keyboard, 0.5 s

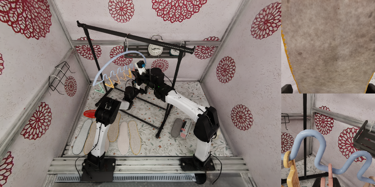R -41 474 574, -71 2 70, 69 -13 71, 15. L 28 667 672, 61 -13 78, 79 1 -61, 89. Camera 865, 0 77 64, 100 0 0

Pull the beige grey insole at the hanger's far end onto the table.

R> x15 L> x13
